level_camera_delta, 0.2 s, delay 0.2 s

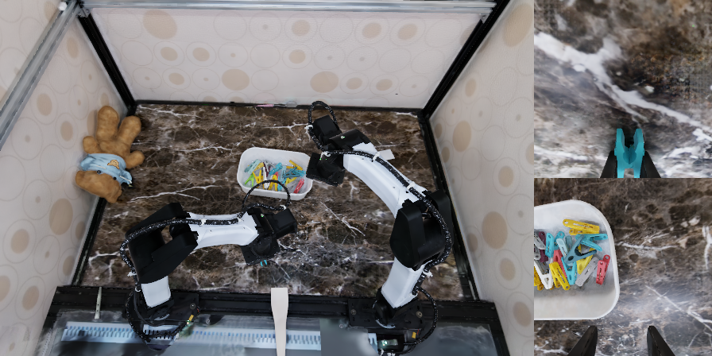R 160 821 477, -7 97 23, 95 13 -27, 44. L -13 945 278, 3 100 1, 94 -3 35, 16. Camera 961, 0 87 50, 100 0 0

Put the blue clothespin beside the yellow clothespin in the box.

R541485462503494503546 L492437520503507500484
